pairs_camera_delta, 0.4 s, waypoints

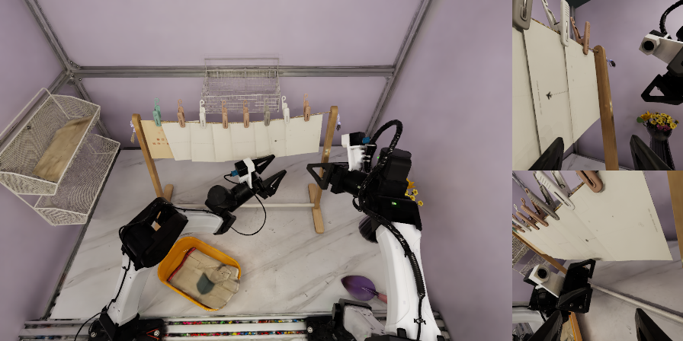R 166 -8 688, -66 -35 66, 71 -4 70, 66. L 59 -13 769, 78 -61 -12, 47 70 -55, 60. Camera 888, 1 -63 -77

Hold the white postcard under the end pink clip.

R: position x=+15 y=-102 z=-57 rotation rx=+26.8 ry=-6.4 rz=-11.7 grip=+1 | L: position x=+7 y=+1 z=+16 rotation rx=-1.9 ry=-1.6 rz=+0.6 grip=-1
